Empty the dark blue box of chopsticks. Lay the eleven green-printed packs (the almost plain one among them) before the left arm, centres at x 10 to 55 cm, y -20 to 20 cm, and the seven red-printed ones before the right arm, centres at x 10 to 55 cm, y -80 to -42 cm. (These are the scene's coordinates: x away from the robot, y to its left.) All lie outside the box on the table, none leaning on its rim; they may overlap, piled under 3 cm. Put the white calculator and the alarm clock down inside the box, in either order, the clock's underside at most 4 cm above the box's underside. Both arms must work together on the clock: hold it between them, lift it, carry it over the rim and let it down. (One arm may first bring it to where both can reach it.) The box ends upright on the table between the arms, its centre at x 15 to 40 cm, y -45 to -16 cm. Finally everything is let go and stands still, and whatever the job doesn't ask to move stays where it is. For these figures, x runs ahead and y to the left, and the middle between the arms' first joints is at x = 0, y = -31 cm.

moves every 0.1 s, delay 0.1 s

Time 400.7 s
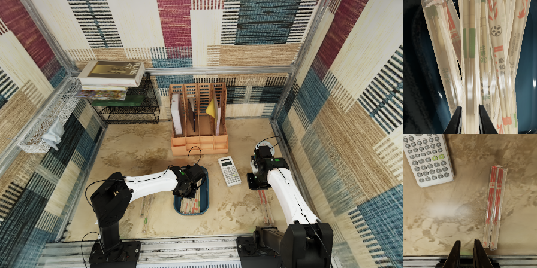C551 R557700335500599514600500504017 L479722335503599516598500482019

L500502501
hold
hold
hold
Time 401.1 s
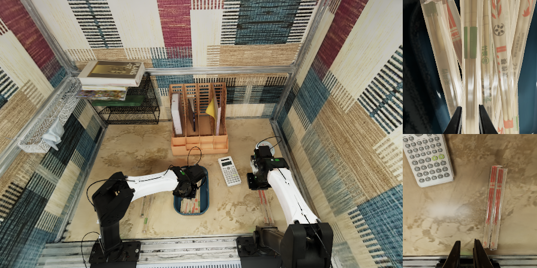C551 R557700335500599514600500504017 L479723335502599516599500483019

hold
R488501502500500500540 L500499501500500500481
R476501503500501500540 L500499501500500500481
R471501504500501500533 L500484500500500500492
